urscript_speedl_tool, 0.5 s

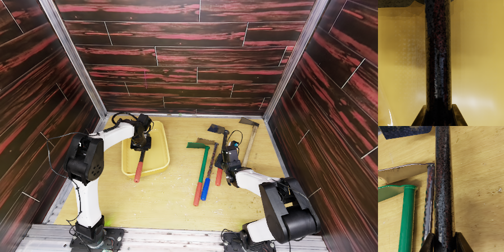R 175 753 468, -4 67 74, 91 33 -25, 22. L -249 765 539, -4 98 22, 100 2 6, 22. Camera 826, 0 73 68, 100 0 0

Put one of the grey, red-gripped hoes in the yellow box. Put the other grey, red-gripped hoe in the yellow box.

speedl(in_tool([0.057, -0.129, -0.079, -0.03, -0.12, -0.03]), a=5) # right
rq_move(255) # right
speedl(in_tool([-0.013, 0.001, -0.005, -0.01, -0.04, -0.01]), a=5) # left
rq_move(131) # left
